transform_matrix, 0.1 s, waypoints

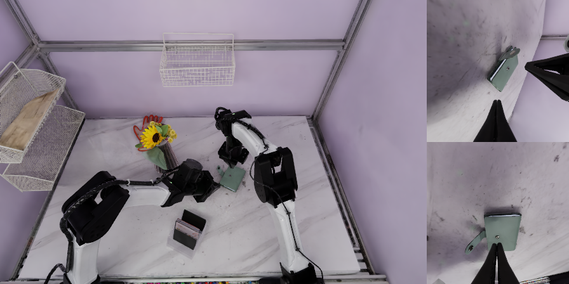R 426 -147 66, -3 -1 -100, -48 -88 2, 0. L 344 -83 52, 37 -68 -64, 37 -52 77, 0. Camera -115 -65 882, 63 -1 -78, -2 -100 0
right matrix: 0.878 -0.477 -0.032 0.426 -0.477 -0.879 -0.006 -0.147 -0.025 0.020 -0.999 0.066; gripper: 0.000
left matrix: 0.854 0.366 0.371 0.344 0.518 -0.524 -0.676 -0.083 -0.053 0.769 -0.637 0.052; gripper: 0.000

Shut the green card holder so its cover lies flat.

right matrix: 0.880 -0.475 -0.017 0.427 -0.475 -0.880 0.008 -0.147 -0.019 0.001 -1.000 0.072
left matrix: 0.854 0.366 0.369 0.344 0.517 -0.529 -0.673 -0.083 -0.052 0.766 -0.641 0.053
